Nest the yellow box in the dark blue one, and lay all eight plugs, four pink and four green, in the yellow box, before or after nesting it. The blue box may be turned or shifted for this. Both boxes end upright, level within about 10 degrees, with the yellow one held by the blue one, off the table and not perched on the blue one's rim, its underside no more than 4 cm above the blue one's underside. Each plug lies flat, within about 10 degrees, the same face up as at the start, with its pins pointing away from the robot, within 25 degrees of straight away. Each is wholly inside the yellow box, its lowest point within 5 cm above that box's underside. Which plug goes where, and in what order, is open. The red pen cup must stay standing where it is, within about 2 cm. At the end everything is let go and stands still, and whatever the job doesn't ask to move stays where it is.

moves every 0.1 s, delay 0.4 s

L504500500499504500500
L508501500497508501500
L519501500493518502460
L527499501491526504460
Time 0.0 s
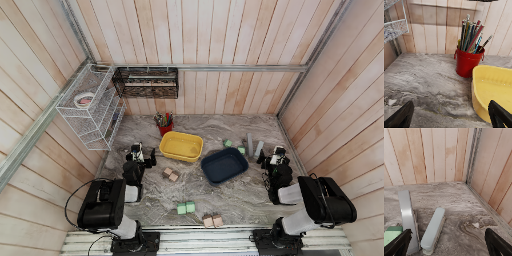C551 R604689363521514597598497479093 L438689365503516599600495498094

L536497501490536507475
L544502499487543509495
L549510494484547511500
L550512490484548511500
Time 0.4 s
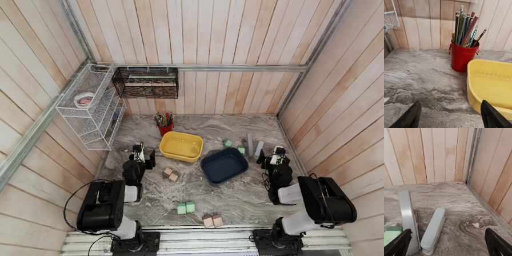C551 R604689363521514597598497479093 L441690365512522597599494489065

L548514486485547512500
L546519483485545513500
L544521480486544513500
L545518478488544513500
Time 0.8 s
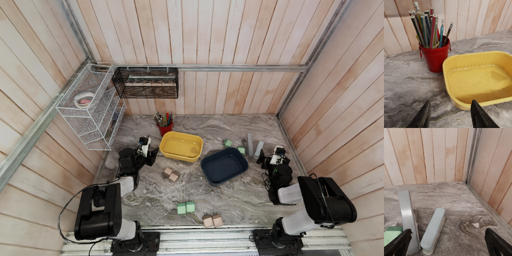C551 R604689363521514597598497479093 L451687368543533584589501455050

L543516477491544514500
L541514476492543514500
L538514474494544514500
L535515474495544514500
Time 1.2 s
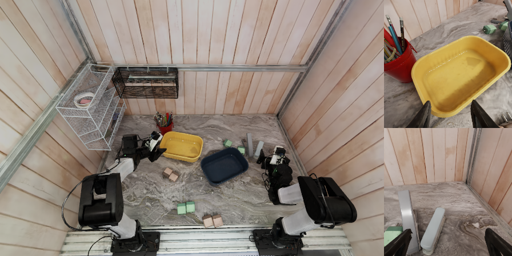C551 R604689363521514597598497479093 L461689370564547561567505426050

L527518474496541514500
L519521474497539514500
L509520474497531511500
L502518477497524509500
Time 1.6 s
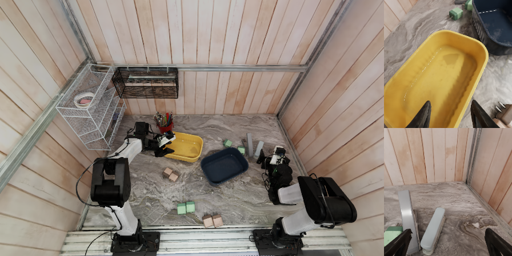C551 R604689363521514597598497479093 L475692370573562527526511404050

L498511479496516505500
L499506483496510503500
L500502487495506501500
L501501489495504500500
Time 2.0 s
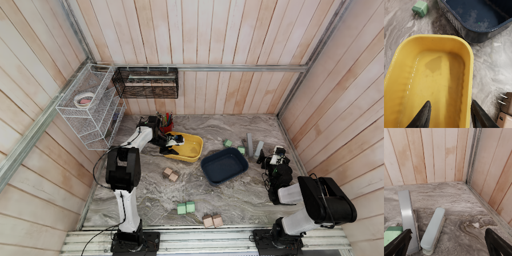C551 R604689363521514597598497479093 L482697368569572503490514402050

L502501491495503499500
L502502491495502499500
L502502492496501499500
L502500494497501499500
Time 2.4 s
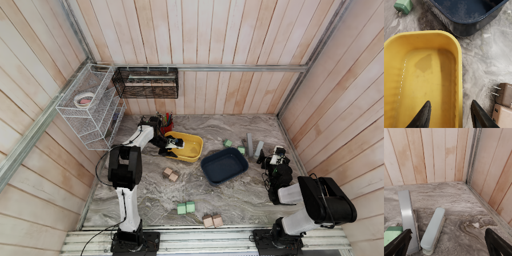C551 R604689363521514597598497479093 L481699366566575497480514403050

L502499496
L502499498
L502499500
L502499501
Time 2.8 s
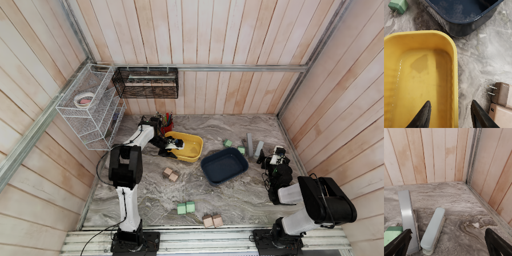C551 R604689363521514597598497479093 L481699364566575494479511403050

L502499501
L501499501
L501499501
hold
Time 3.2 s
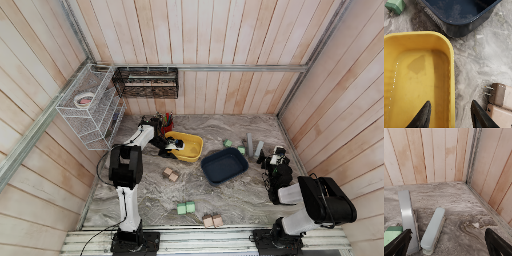C551 R604689363521514597598497479093 L481699363566575492478510403050

hold
R501499497 L501503501
R501497494 L501507501
R502494487 L501515500
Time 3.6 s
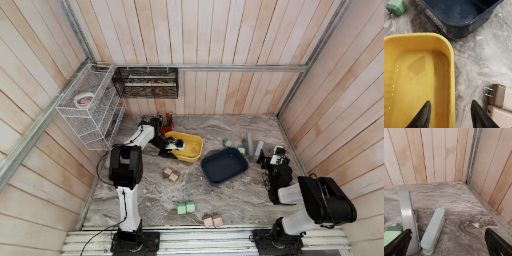C551 R604689363521514597598497479093 L481699363566574492478510403050

R502492480500498500500 L501523499500499500500
R503492475499495500500 L501525497
R503494473498492500500 L500521498
R500497473496487500500 L500512500500499500460
R496501473495484500500 L500507500500498500460
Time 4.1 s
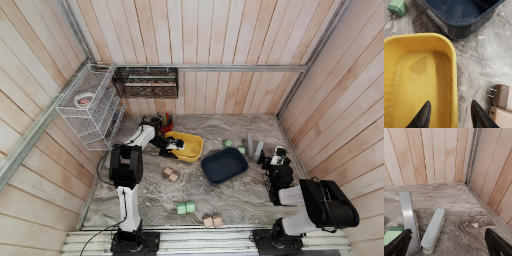C551 R604688362521513597598497479093 L482699364567574493478511403050

R493505473493480500500 L499505498499498500469
R489509472491477500500 L499505497498498501489
R487510471491475501500 L499504497498499501495
R484511470490473502500 L499504497498499501495
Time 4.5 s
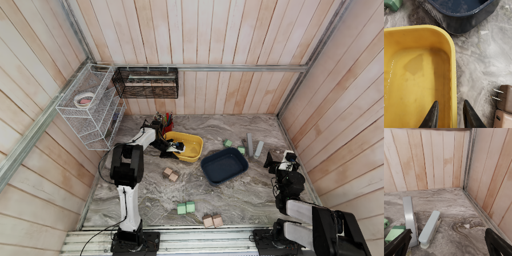C551 R608680353518507598598498482093 L482705364567574494478512403021

R482510472491472503500 L499504497498499501495
R480505475493473503500 L499504497
R479499482496476503500 L499500494
R480497487497480502500 L499495491
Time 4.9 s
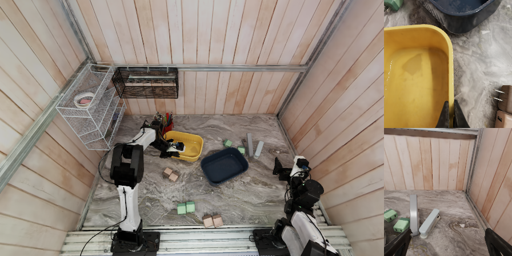C551 R612675343506506600600495495093 L482705364567574494478512403006

R483497492498485502500 L499481484
R487497496499490501500 L500466476498499501495
R492498498500493501500 L504447469498496501495
R495497499500496500500 L508430466499493500495
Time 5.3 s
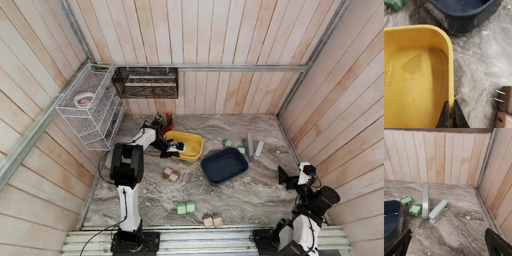C551 R611676336489511599599496512093 L482705364567574495479512403006

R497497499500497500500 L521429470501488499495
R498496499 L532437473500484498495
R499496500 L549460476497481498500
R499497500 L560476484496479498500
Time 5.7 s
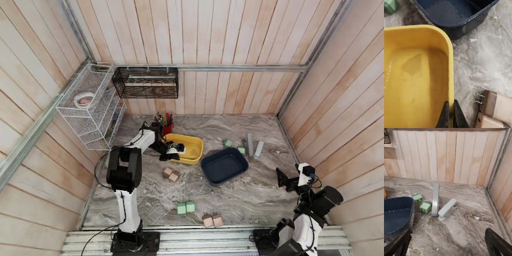C551 R608676335480512597598498521093 L483699356567574492481506402006

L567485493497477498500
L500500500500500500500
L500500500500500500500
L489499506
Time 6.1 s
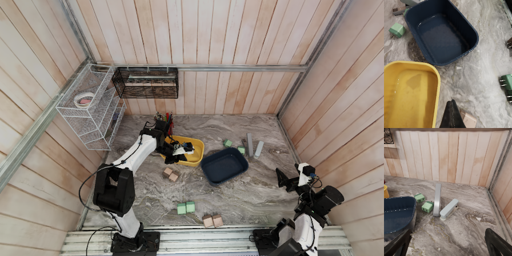C551 R607676334478512597597498523093 L496683344569573497492504400000

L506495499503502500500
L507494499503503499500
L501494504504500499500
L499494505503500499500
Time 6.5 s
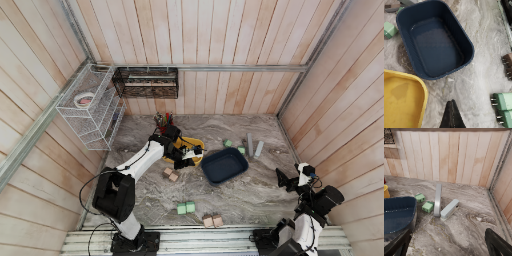C551 R607676334477512597597498523093 L503685340568573496499496400000

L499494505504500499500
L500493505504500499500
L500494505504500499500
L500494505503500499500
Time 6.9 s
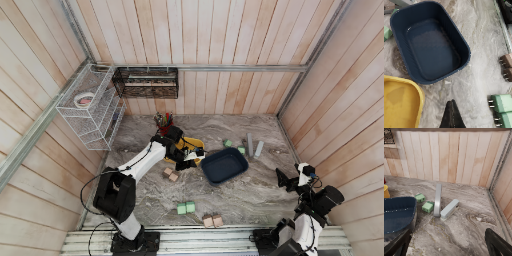C551 R607676334477512597597498523093 L505685338568573494496496400000

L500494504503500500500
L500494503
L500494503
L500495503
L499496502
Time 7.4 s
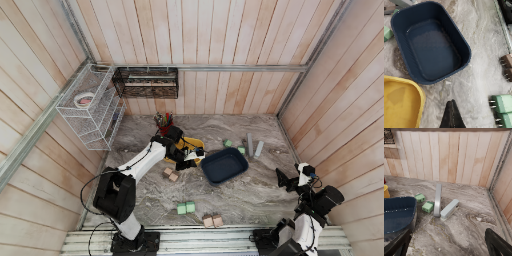C551 R607676334477512597597498523093 L505685338568573495496497400000

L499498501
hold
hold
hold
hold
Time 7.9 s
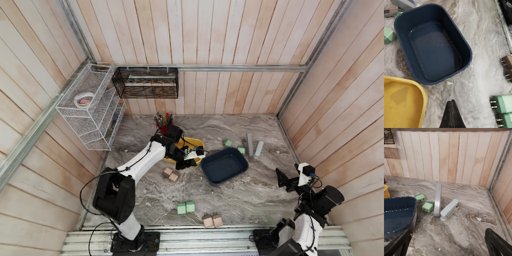C551 R607675334477512597597498523093 L505683339568573496496498400000

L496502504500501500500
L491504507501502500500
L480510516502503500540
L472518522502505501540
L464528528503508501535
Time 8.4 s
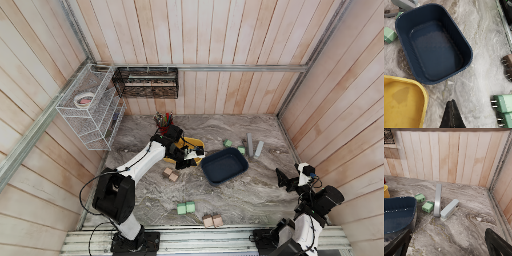C551 R607675334477512597597498523093 L505683339568573497496499400000

L461534530503511501511
L467536523503512500506
L474534517503513499500
L487529506501511498500
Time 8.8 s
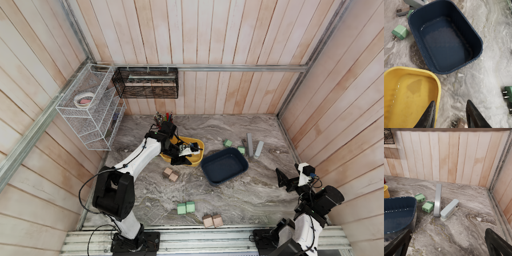C551 R607675334477512597597498523093 L497683347567574502496507400041

L496524500500509497500
L501517495498507497500
L504513494497504496500
L504512494495502497500
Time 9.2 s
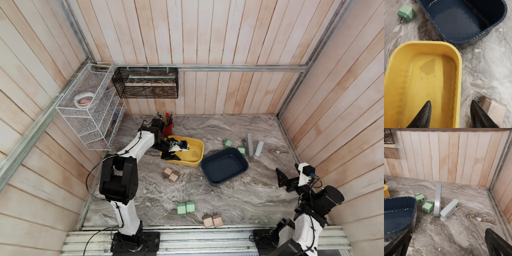C551 R607676334477512597597498523093 L485693358565576503488514402049

L504511494494501497500
L503512493494501497500
L503512494494501497500
L503510495495500498500
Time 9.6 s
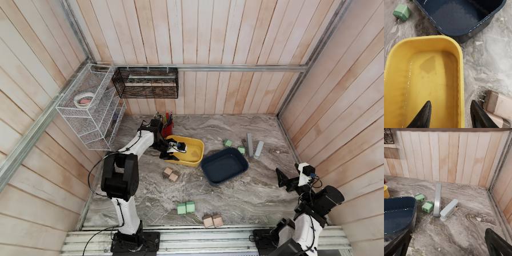C551 R607675334478512597597498523093 L484695359565576502482518403049

L502507495496500498500
L501503496
L500502496
L500503497
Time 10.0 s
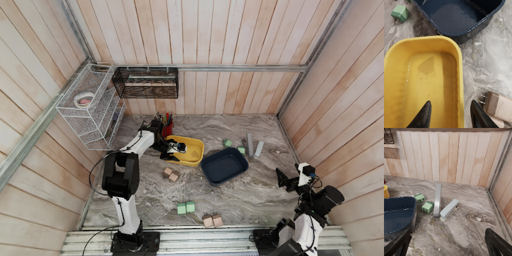C551 R607675334478512597597498523093 L484697358566575500482516403049

L499502498
hold
hold
hold
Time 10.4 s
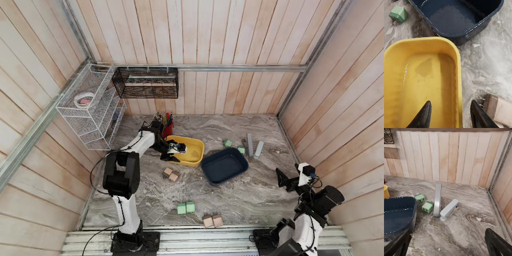C551 R607675334478512597597498523093 L485697358568574498482515403049

L499503498499500501500
L499505497498500501500
L498512495497500502500
L498518494496500502500
L498522495497500502500
L498523498
L499517502
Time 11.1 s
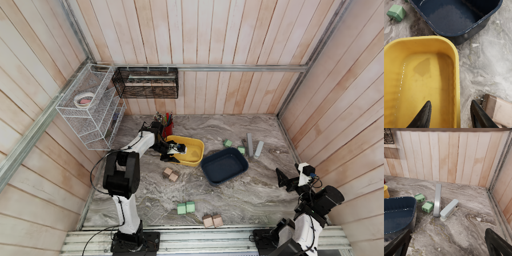C551 R607675334478512597597498523093 L484698357568574498482514403049

L499511504
L500504506503500501460
L499502504502500501460
L499501503502500501469
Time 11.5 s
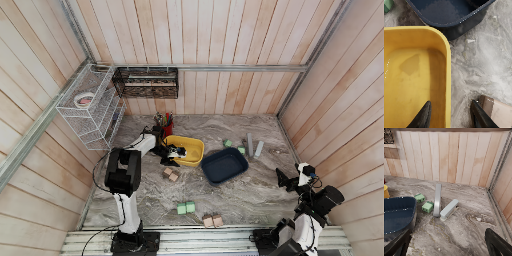C551 R607675334478512597597498523093 L484705354567574493482507402049

L499501502501500501490
L499501502501500501495
L499501502501500501495
L499501502501500501495
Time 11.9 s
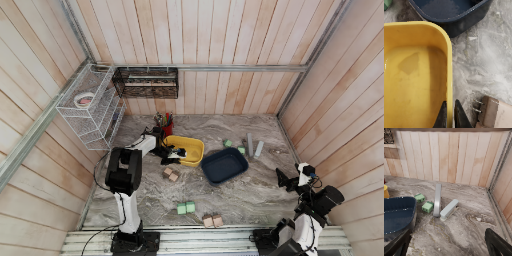C551 R607675334478512597597498523093 L484707355567574494482509402008

L499501502
L498497501
L496492500
L492478498
L489464495
L488444492500497501495
L490428490501495500495
L506425488502492499495
L519432485501489498495
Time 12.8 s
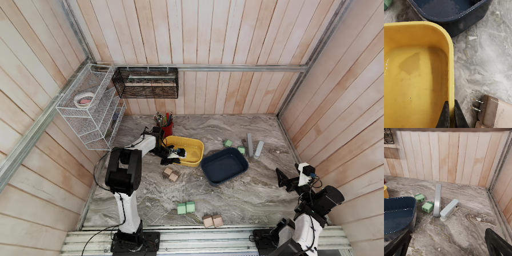C551 R607675334478512597597498523093 L483706355567574494482508402006

L540452481498486498495
L557468479496484497495
L568481480496482497495
L570483489498480496495
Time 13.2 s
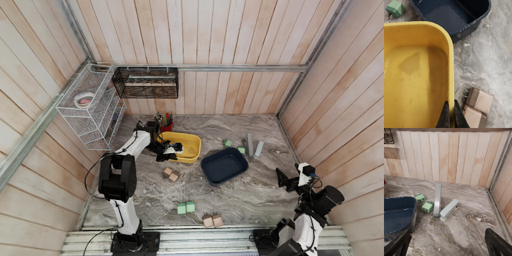C551 R607675334478512597597498523093 L481691353567575497488507401006

L571480498501477495495
L571477502503476494495
L572475504504475493495
L572474503504475493495
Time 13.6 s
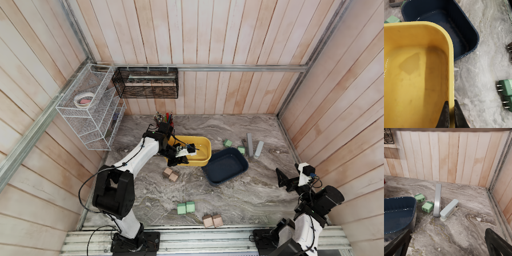C551 R607675334478512597597498523093 L498685342566575498498499400006

L572475503504474492495
L574476505504474492495
L571476509504475491495
L565475510504477491495
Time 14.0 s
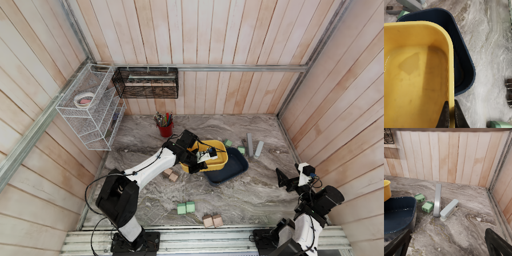C551 R607675334478512597597498523093 L520685336566575505513496401006

L548475512504480491495
L536474512505484491495
L523474513505488491495
L517474512506492492495
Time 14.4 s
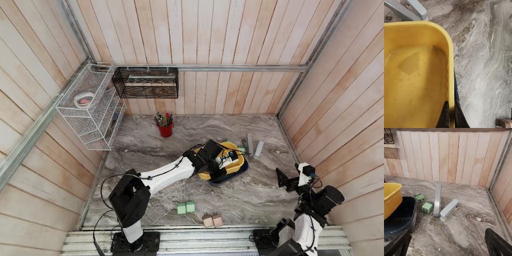C551 R607675334478512597597498523093 L542685332564575516530495405006

L514474511506495492495
L514475509506496492495
L514475508506497492495
L514475508506497492495
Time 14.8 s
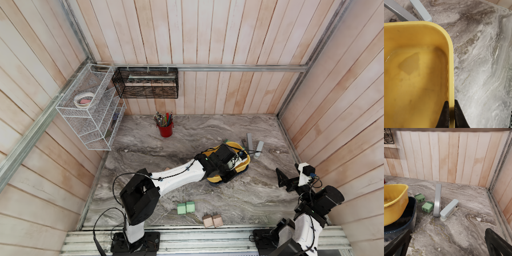C551 R607675334478512597597498523093 L549685332562575523541494409006

L512477507506499493495
L509481506505499494495
L505488504503500497495
L501493502
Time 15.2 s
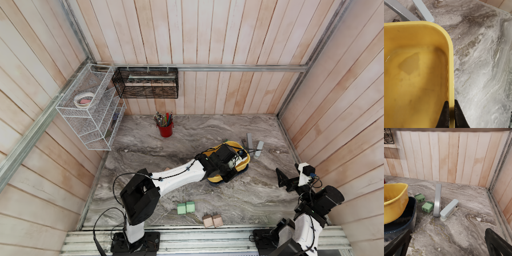C551 R607675334478512597597498523093 L550684333563574525544493410006

L500496500
hold
hold
hold
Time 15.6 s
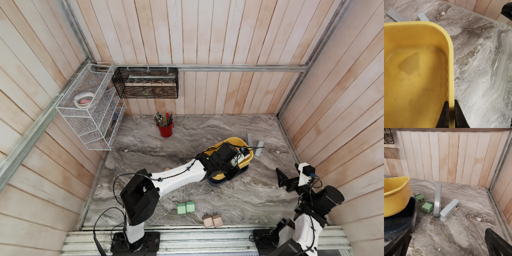C551 R607675334478512597597497523093 L553680334566569529545495411006

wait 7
L498502499500500499495
L498503499500501498495
L498509498
L498514499500501497495
L498514499500502497495
L498513501500501496495
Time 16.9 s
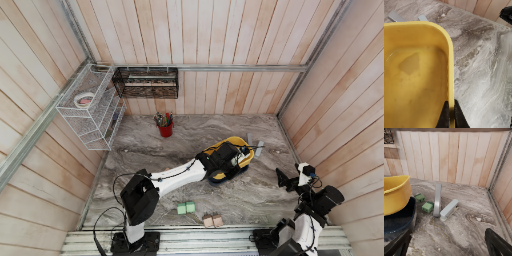C551 R607675334478512597597497523093 L553679334566569529545495411006

L496507503501501496495
L492504506501501496495
L492502506502500498495
L492504505502500501495
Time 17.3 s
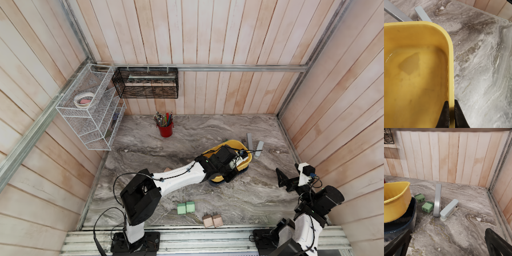C551 R607675334478512597597497523093 L552684333566570528544494410006

L496508501504501504495
L498512500505500506495
L499516499505500508495
L500520498505500510495
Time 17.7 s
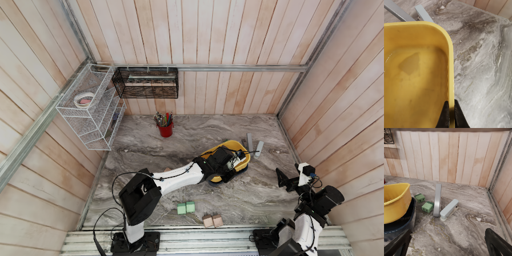C551 R607675334478512597597497523093 L551687334567569528543494410006

L501524498505500510495
L502526499504499510495
L502527501503499508495
L502526502502499506495
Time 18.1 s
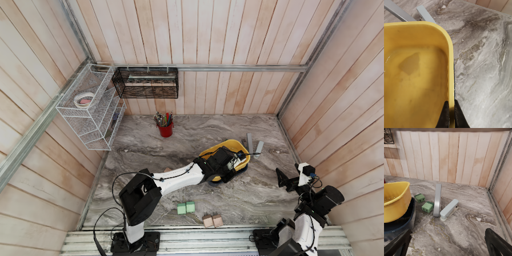C551 R607675334478512597597497523093 L550687334565570530543499410006

L501525503501499504495
L501525503
L501524502
L500525501
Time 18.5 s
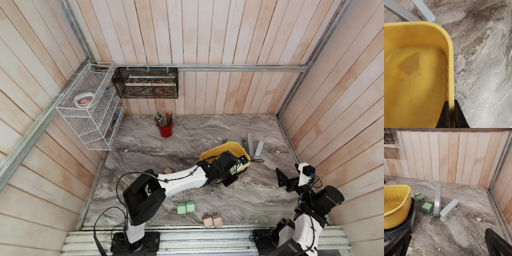C551 R607675334478512597597497523093 L551692333560573533542506409006

L499523500
L499520500
L499518500
L499518500
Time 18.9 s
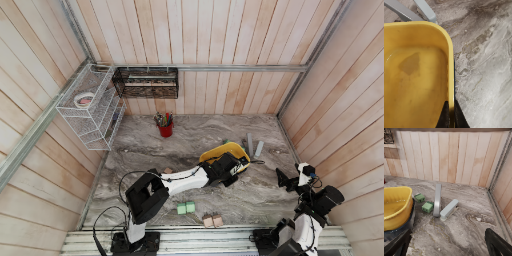C551 R607675334478512597597497523093 L552694333560573534542507410006

L499518500
L499518500
L498516500
L498510500
L499503500
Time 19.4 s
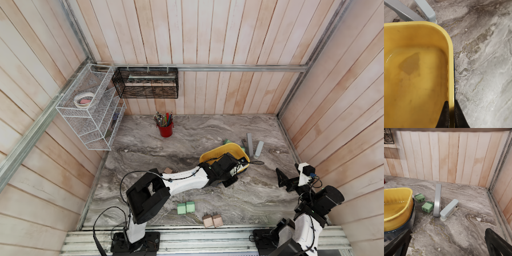C551 R607675334478512597597497523093 L552696334559573534542507410006

hold
hold
L500500500500498500495
L500500500500496500495
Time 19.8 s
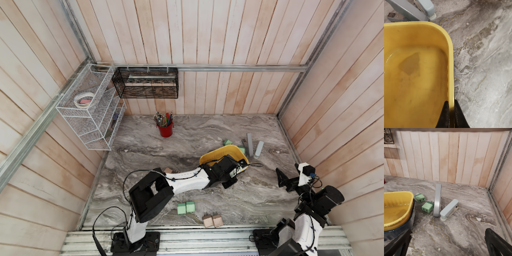C551 R607675334478512597597497523093 L551700334558574534542508410006

L500500501499490500495
L500500502499486500495
L500500504499479499495
L500500506499473499495
L499500509498467499495
L497500512498463500495
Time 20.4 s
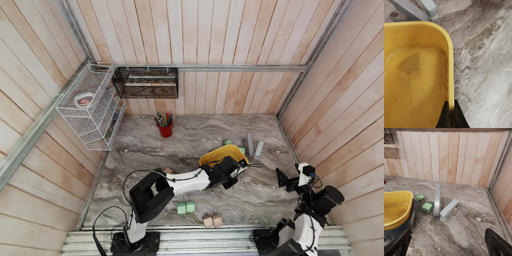C551 R607675334478512597597497523093 L552700333556574536545509411006

L491500514498460500495
L485501515498458501495
L480501516498457501495
L477501515498457502495
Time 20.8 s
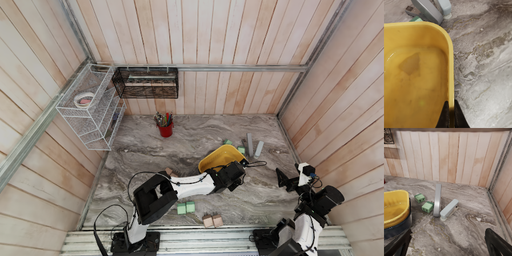C551 R607675334478512597597497523093 L554700334548573549564509424006

L473502515498457502495
L470503513498457503495
L467504510498459503495
L466504507498462504495
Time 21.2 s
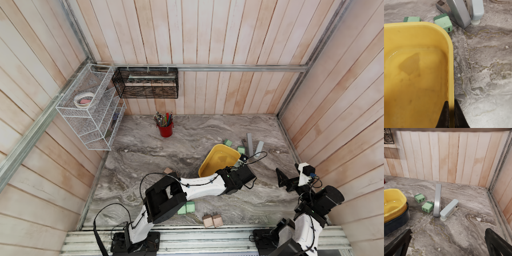C551 R607675334478512597597497523093 L554699338529573562587507451006

L465505504498467504495
L467505503497471504495
L469505501497477504495
L473505499498481504495
